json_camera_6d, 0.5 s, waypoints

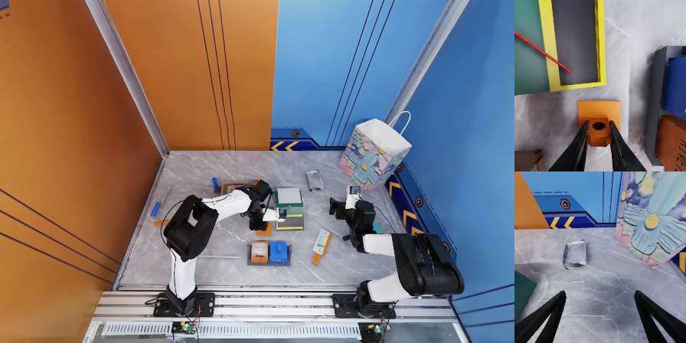R 367 125 919, 4 -44 90, 100 2 -3, 92. L 27 229 909, 31 61 73, -1 77 -64, 26. Camera 879, 0 -64 -76
{"right": {"position": [0.367, 0.125, 0.919], "rotation": [0.007, -0.896, -0.445, 0.999, 0.022, -0.029], "gripper": 0.092}, "left": {"position": [0.027, 0.229, 0.909], "rotation": [0.950, -0.194, -0.246, -0.009, 0.769, -0.639], "gripper": 0.026}}

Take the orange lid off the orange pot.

{"right": {"position": [0.367, 0.124, 0.919], "rotation": [0.007, -0.896, -0.445, 0.999, 0.022, -0.029], "gripper": 0.092}, "left": {"position": [0.031, 0.228, 0.912], "rotation": [0.938, -0.210, -0.275, -0.018, 0.764, -0.645], "gripper": 0.000}}
